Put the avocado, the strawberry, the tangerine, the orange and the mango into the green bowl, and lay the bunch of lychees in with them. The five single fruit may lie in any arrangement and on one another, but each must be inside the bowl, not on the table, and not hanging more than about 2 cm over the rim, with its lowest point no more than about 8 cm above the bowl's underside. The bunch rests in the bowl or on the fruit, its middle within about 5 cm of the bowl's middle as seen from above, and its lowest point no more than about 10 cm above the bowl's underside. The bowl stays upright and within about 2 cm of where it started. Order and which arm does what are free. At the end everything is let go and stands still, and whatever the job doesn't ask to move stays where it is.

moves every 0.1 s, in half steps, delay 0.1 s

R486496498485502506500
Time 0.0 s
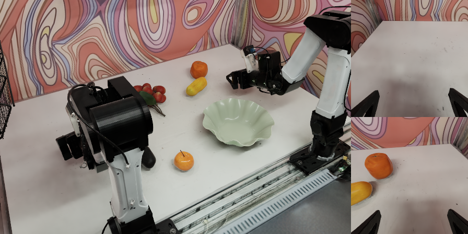C540 R562650491459538583590502544094 L427650404441542569577503564095

R472492493471506511500
R458482493461510518500
R451468494458514523500
R457478489451520521495
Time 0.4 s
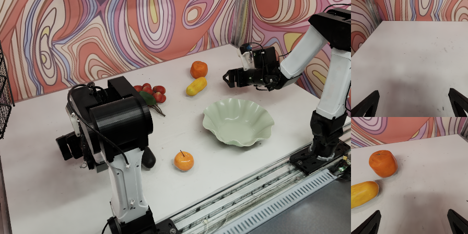C540 R557650490457546578590511542094 L427650404441542569577503564095

R464490484446522517495
R466496480443524514495
R467494479445526513500
R466490478445530510500
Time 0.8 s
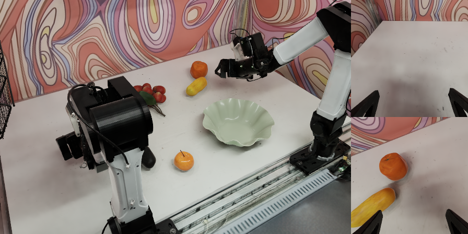C540 R549646489458559569591528531089 L427650404441542569577503564095

R468496476446532507500
R469504475444534504495
R473510473443536500495
R474510472445538496495
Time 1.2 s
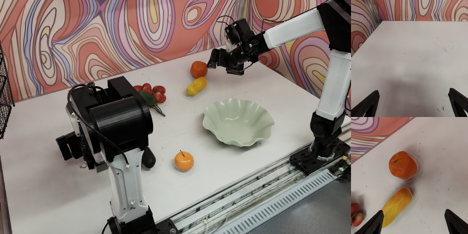C540 R541642488462572558591539512085 L427650404441542569577503564095

R473504470448538496500
R475504469450540492500
R478504469450542489500
R478506469451544487495
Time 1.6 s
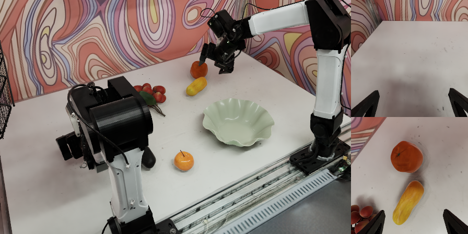C540 R532641487469583546591540489082 L427650404441542569577503564095

R480508465454544484495
R498510467464534484500
R504514465467534482500
R506516468470532480500
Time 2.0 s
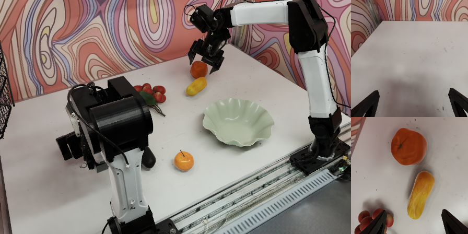C540 R525640486478591534588533467078 L427650404441542569577503564095

R497512475474530482500
R505512476480522483500
R519516476483520483500
R523518481483520483500
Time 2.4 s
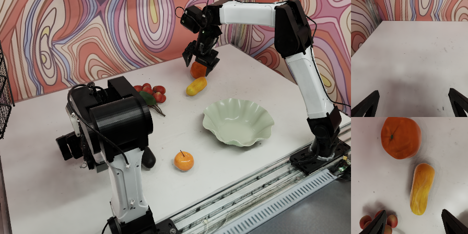C540 R522642484486595527585526454078 L427650404441542569577503564095

R519520486484520485500
R516522488485520483500
R518524487485520483500
R519518486487516485500
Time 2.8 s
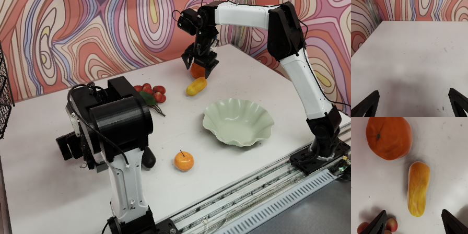C540 R522644484491597522582520446078 L427650404441542569577503564095

R519512486491512487500
R519506486492508489500
R518502487495504489500
R516502491496504491500
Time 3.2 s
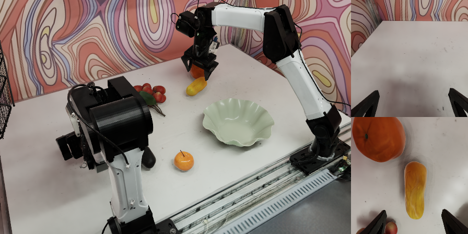C540 R522646483494598519580516442078 L427650404441542569577503564095

R517504490496502491500
R514504492497502492500
R509502496498502494500
R505500496
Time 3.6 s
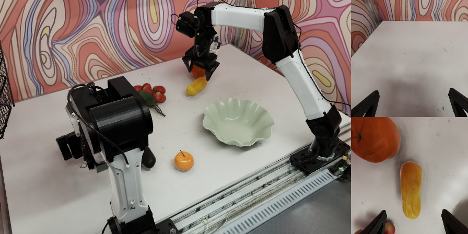C540 R524646482497598517579513440078 L427650404441542569577503564095

R502500499
hold
hold
R492524503501498502495
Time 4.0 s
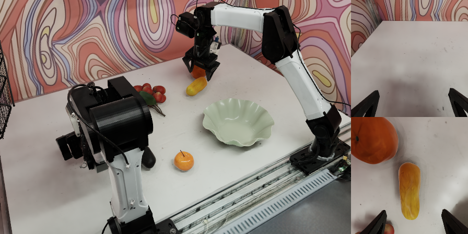C540 R524646482499598517579512440078 L427650404441542569577503564095

R486544505501496502495
R485558506
R486554508
R489548508
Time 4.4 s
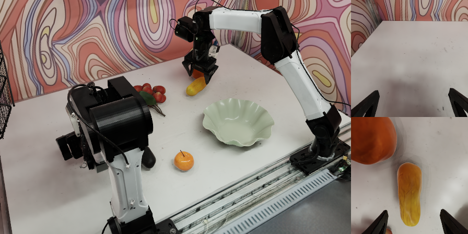C540 R523651482499599517579511440074 L427650404441542569577503564095

R493540508
R495536506
R495532506
R495530506
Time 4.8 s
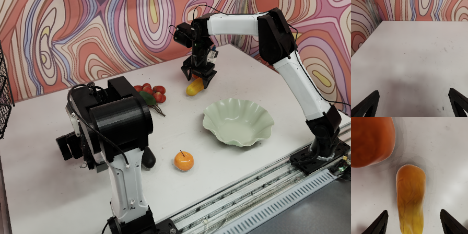C540 R522656483499598517579512440074 L427650404441542569577503564095

R498528507
R499530506
R501532504
R502528503
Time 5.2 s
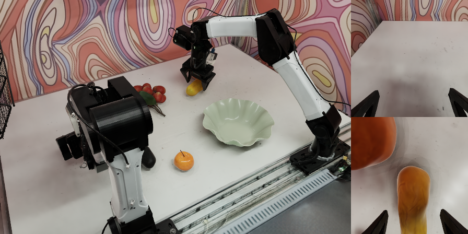C540 R522659484498598518579512440074 L427650404441542569577503564095

R502522503499496498495
R502516503499498498495
R502514503500498500492
R502510503500498500492
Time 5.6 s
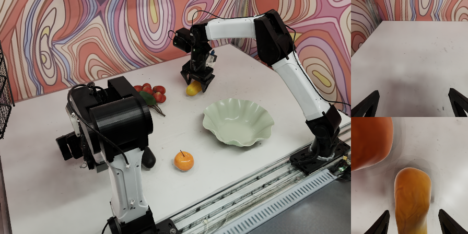C540 R522661484499598517579512440068 L427650404441542569577503564095

R502506503500498500492
R502506503500498500492
R503506500500498500492
R503506500500498500492
